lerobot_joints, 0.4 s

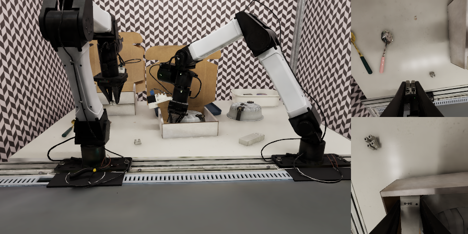R joints 55 123 96 -56 -13 -31, 223 78 39, -12 23 -97, 99 -5 -14, 35. L joints -4 72 61 -70 0 7, 226 286 133, 14 -2 -99, -20 -98 -1, 17. Camera -633 101 340, 95 -3 -30, -4 -100 0
{"right_j1.pos": 54.8, "right_j2.pos": 122.8, "right_j3.pos": 96.4, "right_j4.pos": -55.9, "right_j5.pos": -12.9, "right_j6.pos": -30.8, "right_grip.pos": 39, "left_j1.pos": -4.4, "left_j2.pos": 71.8, "left_j3.pos": 60.8, "left_j4.pos": -70.1, "left_j5.pos": 0.5, "left_j6.pos": 7.2, "left_grip.pos": 19}

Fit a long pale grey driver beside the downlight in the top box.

{"right_j1.pos": 55.3, "right_j2.pos": 119.4, "right_j3.pos": 102.8, "right_j4.pos": -64.4, "right_j5.pos": -10.8, "right_j6.pos": -32.1, "right_grip.pos": 56, "left_j1.pos": -4.4, "left_j2.pos": 71.8, "left_j3.pos": 60.8, "left_j4.pos": -70.1, "left_j5.pos": 0.5, "left_j6.pos": 7.2, "left_grip.pos": 0}
